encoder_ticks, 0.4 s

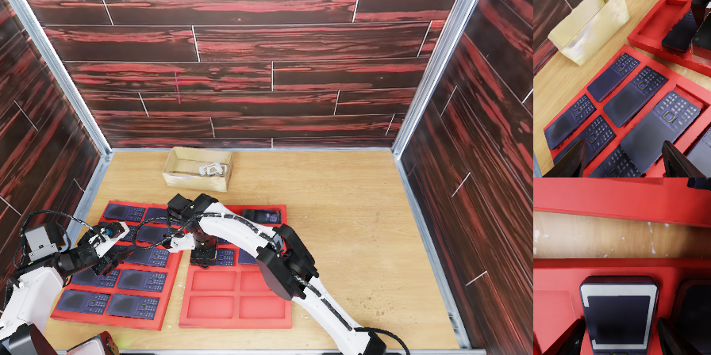R joints 55 141 128 -72 -4 -35, 281 105 42, 0 10 -99, 100 0 0, 63. L joints 29 64 36 -28 44 73, 282 325 126, 68 -42 -61, -70 -62 -35, 65. Camera -109 -79 879, 63 1 -77, 0 -100 -1
2670,3651,3502,1231,2006,1645,63,2376,2781,2453,1734,2544,2874,65

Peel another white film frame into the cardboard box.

2671,3595,3477,1235,2008,1646,63,2376,2781,2453,1734,2544,2874,64
